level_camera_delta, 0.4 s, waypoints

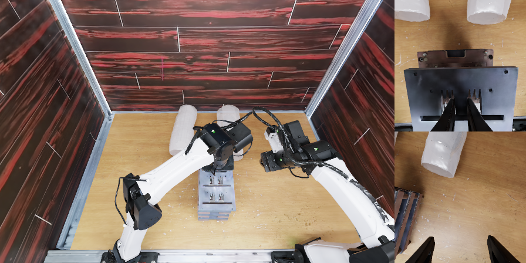R 265 668 404, -12 88 46, 97 0 26, 62. L 63 658 375, 2 95 30, 100 -1 -2, 12. Camera 890, 0 78 63, 100 1 0

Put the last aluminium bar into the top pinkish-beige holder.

R500499501501500500499 L498510508497498506488
